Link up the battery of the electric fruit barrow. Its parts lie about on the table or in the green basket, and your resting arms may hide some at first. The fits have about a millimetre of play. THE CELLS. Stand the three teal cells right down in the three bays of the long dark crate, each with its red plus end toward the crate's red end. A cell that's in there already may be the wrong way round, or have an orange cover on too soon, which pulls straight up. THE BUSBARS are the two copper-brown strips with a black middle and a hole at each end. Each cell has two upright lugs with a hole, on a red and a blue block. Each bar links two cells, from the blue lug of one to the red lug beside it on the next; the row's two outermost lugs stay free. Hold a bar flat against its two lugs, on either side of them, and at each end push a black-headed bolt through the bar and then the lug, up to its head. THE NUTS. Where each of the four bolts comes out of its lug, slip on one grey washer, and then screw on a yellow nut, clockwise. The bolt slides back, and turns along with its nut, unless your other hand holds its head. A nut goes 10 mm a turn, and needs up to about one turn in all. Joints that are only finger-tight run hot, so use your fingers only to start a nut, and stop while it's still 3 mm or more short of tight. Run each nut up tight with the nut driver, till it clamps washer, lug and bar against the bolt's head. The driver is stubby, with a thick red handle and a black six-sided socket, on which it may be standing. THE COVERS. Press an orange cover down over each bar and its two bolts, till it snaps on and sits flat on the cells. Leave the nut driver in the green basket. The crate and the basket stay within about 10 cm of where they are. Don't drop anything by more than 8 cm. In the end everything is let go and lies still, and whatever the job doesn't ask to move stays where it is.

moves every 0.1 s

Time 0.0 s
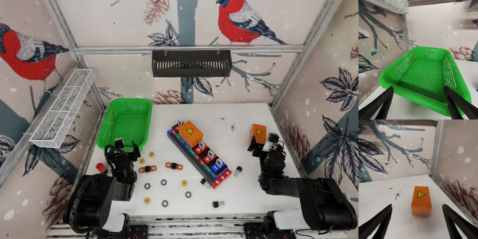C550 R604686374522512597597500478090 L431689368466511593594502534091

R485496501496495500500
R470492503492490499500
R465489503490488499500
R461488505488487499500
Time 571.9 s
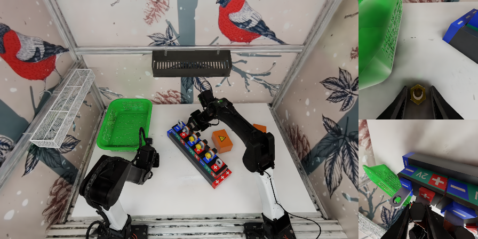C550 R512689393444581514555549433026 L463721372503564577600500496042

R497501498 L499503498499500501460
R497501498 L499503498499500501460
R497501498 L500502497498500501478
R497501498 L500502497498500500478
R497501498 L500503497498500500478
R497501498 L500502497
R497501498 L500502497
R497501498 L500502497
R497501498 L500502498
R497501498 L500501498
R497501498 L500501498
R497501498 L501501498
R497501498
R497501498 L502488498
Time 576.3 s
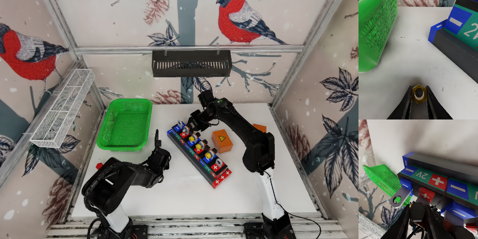C550 R512689393444581514555549433026 L475718367499562578600500502024

R497501498
R497501498
R497501498
R497501498
R497501498 L500504500
R497501498 L500507500
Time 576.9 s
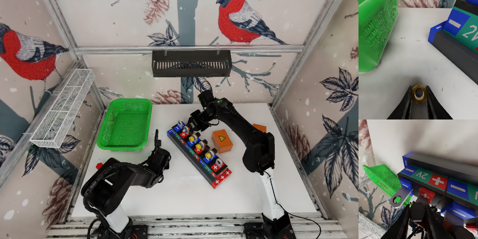C550 R512689393444581514555549433026 L475717367499562578600500502024

R497501498 L500510500
R497501499 L500513500499501501490
R497501498 L500516500
R497501498 L500516500
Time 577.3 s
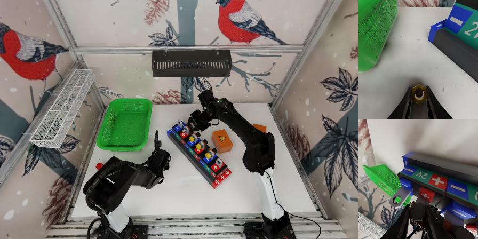C550 R512689393444581514555549433026 L475719367499562579600499502024

R497501498 L501515500
R497501498 L501515500
R497501498 L500516500
R497501498 L500516500
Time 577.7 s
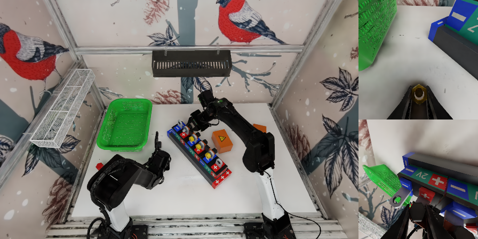C550 R512689393444581514555549433026 L475721368499561579600498502024

R497501498 L499519499497500502490
R497501498 L500500500500500500490
R497501498 L500500500500500500490
R497501498
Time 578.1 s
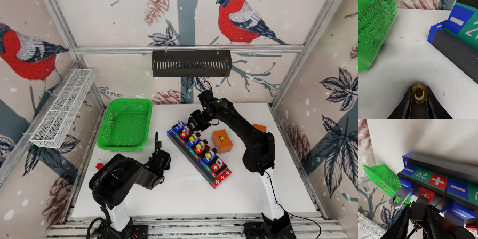C550 R512689393444581514555549433026 L476720369500559581600497502024

R497501498 L500502499
R497501498 L500502499
R497501498 L500502499499500501518
R497501498 L500502499499500501518
R497501498 L499502499499500501516
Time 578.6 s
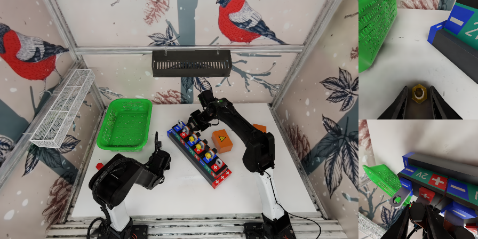C550 R512689393444581514555549433026 L476720369500559581600497502040

R497501498 L499502499
R497501498 L500502499
R497501498
R497501498
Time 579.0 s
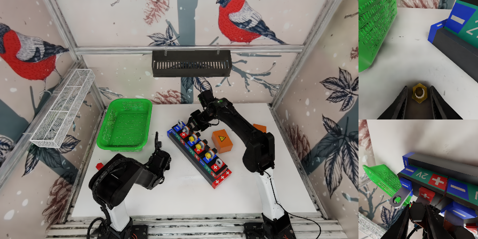C550 R512689393444581514555549433026 L476721369500560580600498502040

R497501498
R497501498
R497501498
R497501498 L500492492498501500500
R497501498 L500483484496501501500
R497501498 L499481485489501502500
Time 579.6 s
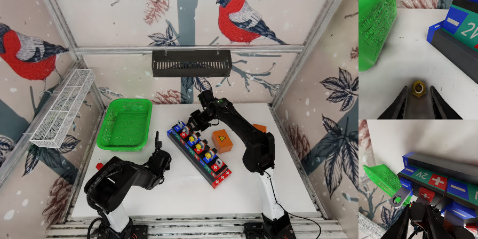C550 R512689393444581514555549433026 L476717367500560580600499501040

R497501498 L496487489483501503500
R497501498 L495499494476501505500
R497501498 L496506493471503506500
R497501498 L494509490469503505500
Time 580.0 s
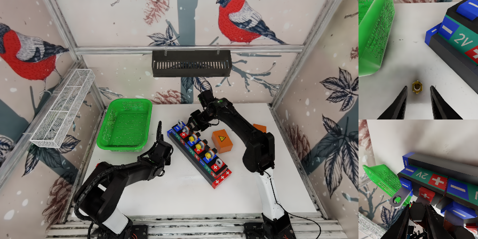C550 R512689393444581514555549433026 L477710368499572569600502500040

R497501498 L495511488468503504500
R497501498 L495516486466503503500
R497501498 L495518484465502503500
R497501498 L495516484466501501500
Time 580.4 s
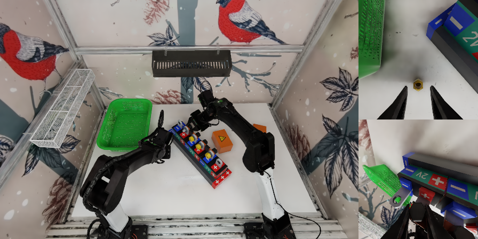C550 R512689393444581514555549433026 L477710369497587549600504499040

R497501498 L496513484466501500500
R497501498 L496511484467500499500
R497501498 L496510484467500498500
R497501498 L496508482466499497500
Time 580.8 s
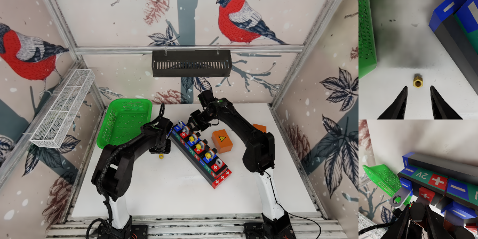C550 R512689393444581514555549433026 L476710371498597525600503499040

R497501498 L496507481466498497500
R497501498 L497507480473499498500
R497501498 L497508478480500498500
R497501498 L497508477486501499500
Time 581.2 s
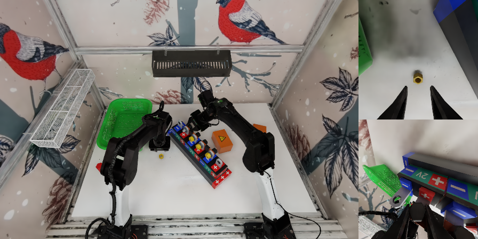C550 R512689393444581514555549433026 L476710369499600507600501501040

R497501498 L497506484490500499500
R497501498 L498506490493500499500
R497501498 L498506492494500499500
R497501498 L499505495495500499500
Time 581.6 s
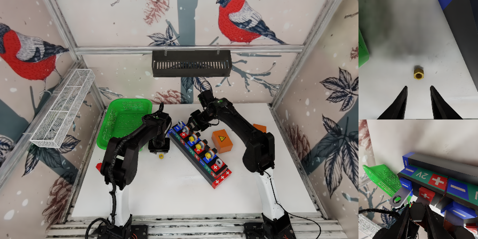C550 R512689393444581514555549433026 L476711367499600501600501500040

R497501498 L499504497497500499500
R497501498
R497501498
R497501498
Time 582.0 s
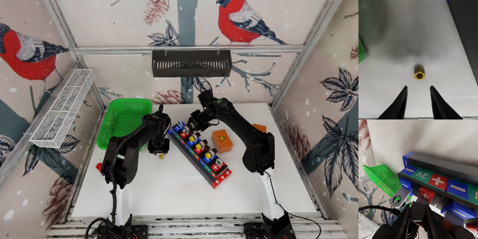C550 R512689393444581514555549433026 L475712366500600499600500500040

R497501498
R497501499 L501507503
R497501498 L502514505501502500500
R497501498 L503517506
R497501498 L502520504
R497501498 L502519502
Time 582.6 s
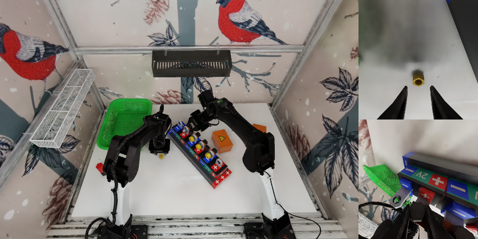C550 R512689393444581514555549433026 L476715368500600499600500499040

R497501498 L501517500
R497501498 L501514500
R497501498 L500513499
R497501499 L500514499
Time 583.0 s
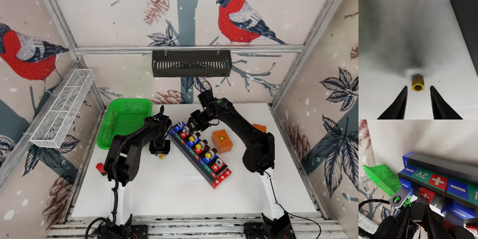C550 R512689393444581514555549433026 L476718368500600500600500499040

R497501498 L500516498
R497501498 L500516498
R497501498 L500513498
R497501498 L500510498
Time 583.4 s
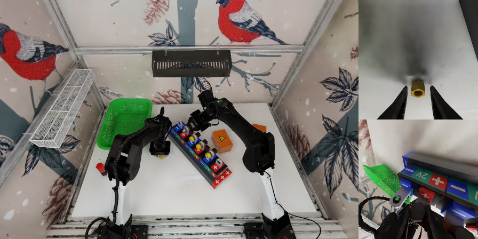C550 R512689392444581514555549433026 L476720368500600500600500499040

R497501498 L500507498
R497501498 L500507497
R497501498 L499507496
R497501498 L499507496
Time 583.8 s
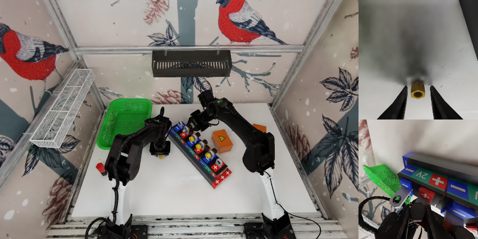C550 R512689392444581514555549433026 L476721368500600500600500499040

R497501499 L500506497
R497501498 L501503499
R497501498
R497501498
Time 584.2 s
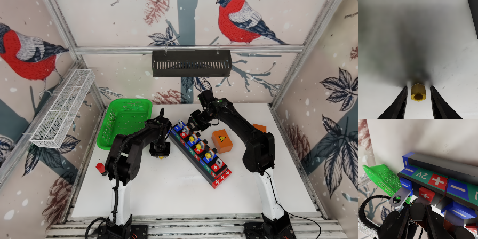C550 R512689392444581514555549433026 L476722368500600500600500499040

R497501498 L500501499500500500460
R497501499 L500500500500500500460
R497501498 L500500500500500500478
R497501498 L499500500500500500478
R497501498 L500500500500500500478
R497501499
R497501498
R497501498
R497501498
R497501499
R497501498
R497501498
R497501498
R497501498 L499486499
R497501498 L498471498
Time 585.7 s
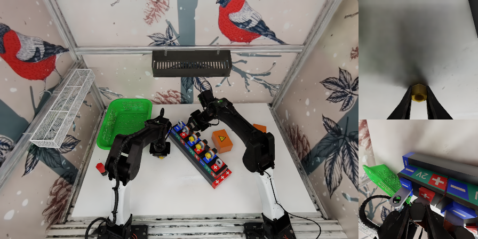C550 R512689392444581514555549433026 L476722367500600499600500499024

R497501498 L496450496506499498490
R497501498 L496429498512498495490
R497501498 L500427500518494490490
R497501498 L504438500519491486490
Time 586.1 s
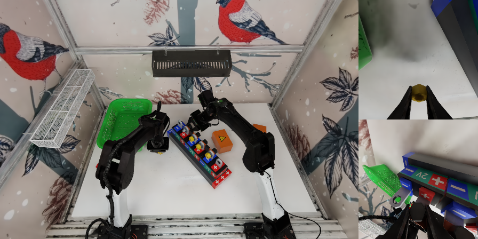C550 R512689392444581514555549433026 L476706367505599510600495500024

R497501498 L508461499517489483490
R497501498 L512476503515488481490
R497501498 L517478509517487478490
R497501498 L520474515519487476490
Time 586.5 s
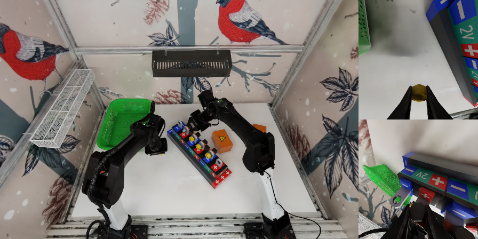C550 R512689392444581514555549433026 L477703363516597519598482507024

R497501498 L522471517520488474490
R497501498 L523469519520488473490
R497501499 L524470520520489472490
R497501499 L525470520520490472490
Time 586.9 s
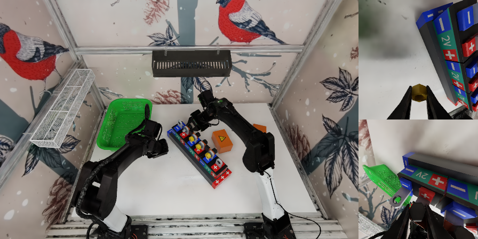C550 R512689392444581514555549433026 L483701364534587535590459515024

R497501498 L526468520520492471490
R497501498 L527466521520493470490
R497501499 L528464521520495468490
R497501499 L528462521520496468490
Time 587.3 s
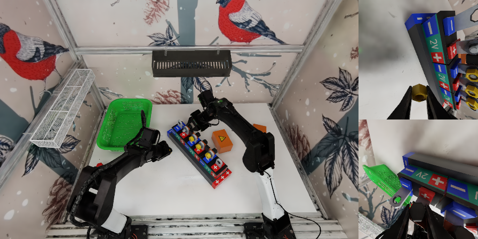C550 R512689392444581514555549433026 L489702365550574545576438516024

R497501499 L527460521520497467490
R497501498 L527457521520498467490
R497501498 L526456521519500467490
R497501498 L525459520518501467490
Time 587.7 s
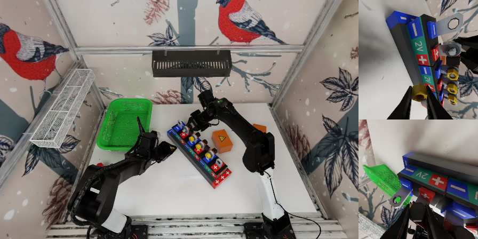C550 R512689392444581514555549433026 L495699367566553554557418511024

R497501499 L523462519515502467490
R497501498 L521462518513503466490
R497501498 L516459520510502467490
R497501498 L511457520507501467490
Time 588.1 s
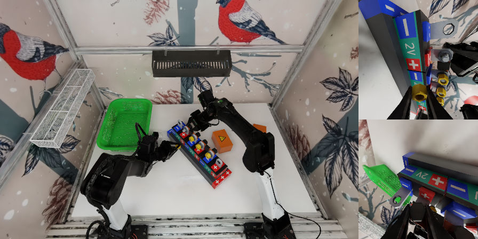C550 R512689392444581514555549433026 L500699371576535555535407510024

R497501498 L501458520501497471490
R497501499 L494461520496494474490
R497501498 L490463520494493478490
R497501498 L490467521493493480490
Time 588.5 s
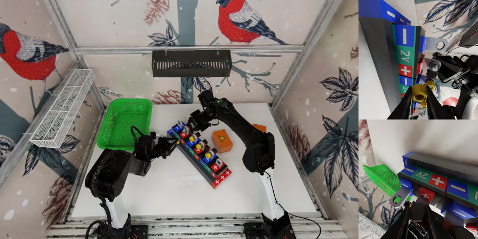C550 R512689392444581514555549433026 L498695376578521559510403522024

R497501499 L497472518498496484490
R497501499 L505475515503498487490
R497501499 L509476512507500489490
R497501499 L510474512510500490490
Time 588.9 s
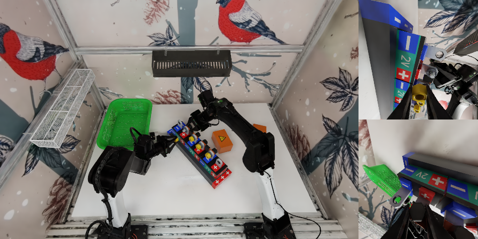C550 R512689392444581514555549433026 L497695379577518561501404528024

R497501498 L510471512512500490490
R497501498 L510471512513500490490
R497501498 L511471512513500491490
R497501498 L510471512513500491490
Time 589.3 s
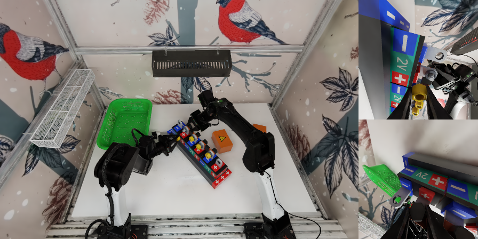C550 R512689392444581514555549433026 L500695381579511560495403525024

R497501499 L508470510512499492490
R497501499 L505472508511499494490
R497501498 L503473506510499495490
R497501498 L502475506509499496490
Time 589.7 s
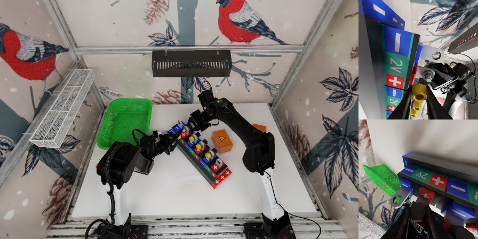C550 R512689392444581514555549433026 L501693382579507561492403522024

R497501498 L502477506509499496490
R497501498 L502478506508499496490
R497501498 L502481505507499497490
R497501499 L501487502505500498490
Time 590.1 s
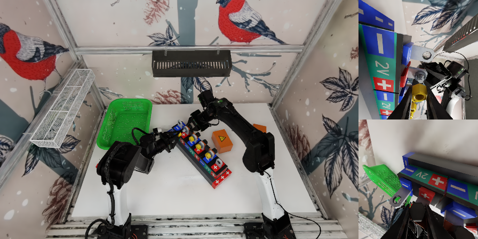C550 R512689392444581514555549433026 L501689383579501562489402516024

R497501498 L501494501
R497501498 L500497500
R497501498
R497501499
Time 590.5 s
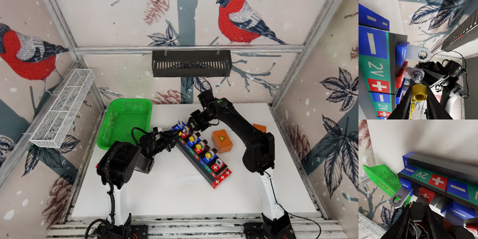C550 R512689392444581514555549433026 L501687384579499562488402514024

R497501499
R497501499 L502502502
R497501498 L505502504
R497501498 L505502504
R497501499 L506504504
R497501498 L505506504
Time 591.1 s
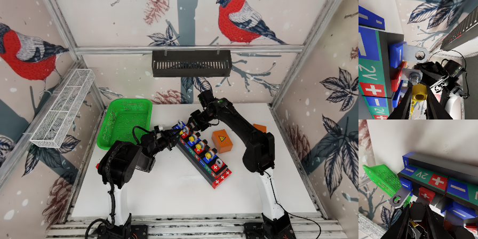C550 R512689392444581514555549433026 L503686385579498561488402513024

R497501499 L504507504
R497501499 L502508503497499502490
R497501499 L501508502497499502490
R497501499 L500508501497500502490
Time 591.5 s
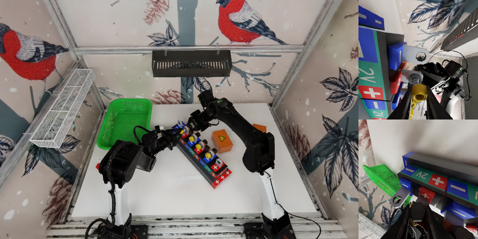C550 R512689392444581514555549433026 L504686385579498561488402513024

R497501498 L500506501
R497501498 L500506501
R497501498 L500505500
R497501499 L500504500
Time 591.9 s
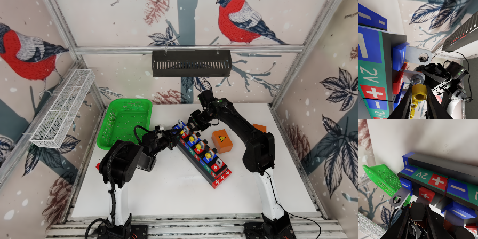C550 R512689392444581514555549433026 L504687386579500561489402515024

R497501499 L500502500
R497501498
R497501498
R497501498
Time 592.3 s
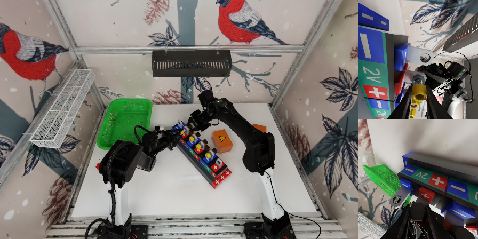C550 R512689392444581514555549433026 L504688386579501561489402515024

R497501498
R497501498 L501499501504499502490
R497501499 L504499503507499504490
R497501499 L507499505510499506490
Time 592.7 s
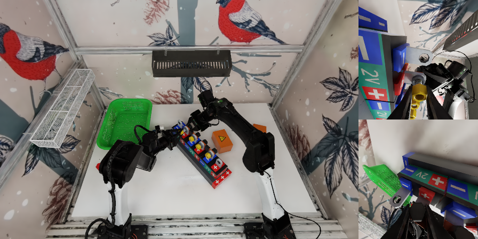C550 R512689392444581514555549433026 L504688386579501561492401512024

R497501499 L510500507511500507490
R497501499 L510500507511499508490
R497501498 L509499507512499508490
R496500497 L507498506521498515490
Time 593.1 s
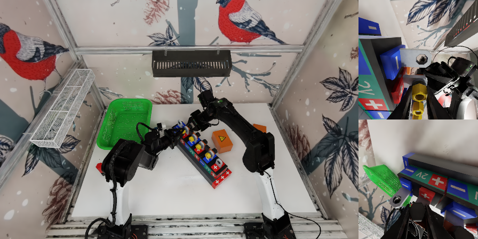C550 R513689393444582514555549433026 L506688387580501560500400501024

R497501498 L503498504530498522490
R496501498 L502498503537498527490
R496501497 L502497503541497530490
R496501497 L502497503543497532490
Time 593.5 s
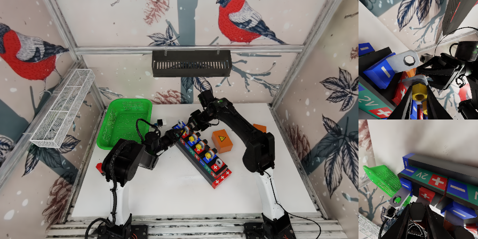C550 R513689393444582514555549433026 L507688387580500560524408469024

R496501497 L502497503544497532490
R496501497 L502497503544497533490
R496500497 L502498502544497533490
R496501497 L502498503532498524490
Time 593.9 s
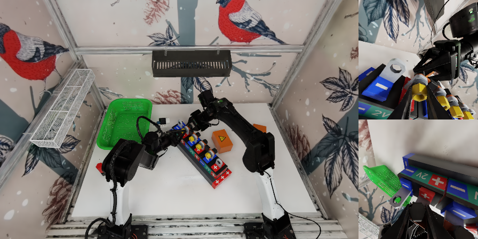C550 R513689393444582514555549433026 L507688387580500560548439437024

R496501497 L501498503520498515490
R496501497 L501498503510498507490
R496501497 L501498502505498504490
R496501497 L500500500500500500490
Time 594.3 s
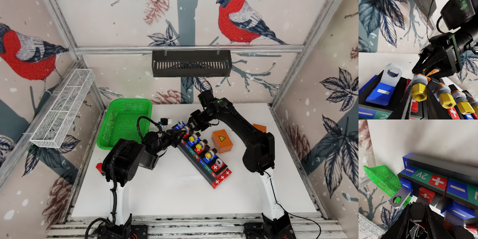C550 R513689393444582514555549433026 L507688387580500560553451430024

R496501497 L500500500500500500490
R496501497
R496501497
R496501497
R496501497
R496501497
R496501497
R496501497
R496501497
R496501497
R496500497
R496501497 L500500500516500512490
R496501497 L501500500533499525490
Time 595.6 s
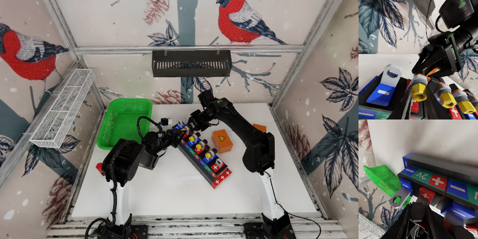C550 R513689393444582514555549433026 L507688387580500560553454429024

R496501497 L501499500548499536490
R496501497 L501500500556498541490
R496501497 L501500500560498544490
R496501497 L502500500562498545490
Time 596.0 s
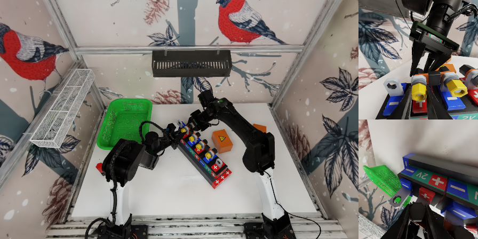C550 R513689393444582514555549433026 L507688387580500560559519421024

R497501498 L502500501563498546490
R496501497 L502500501563498546490
R497501498 L502500501563498547490
R496501498 L502501501563498547490
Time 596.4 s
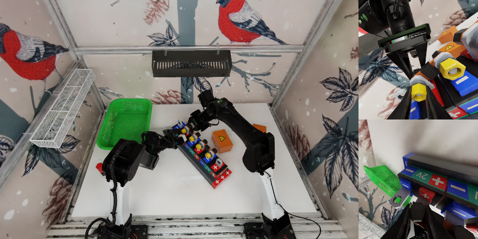C550 R513689393444582514555549433026 L507688387580500560536580451024

R497501497 L502500501547498534490
R497501498 L501500501530498521490
R497501498 L501500501516499511490
R497501498 L501500501510499507490
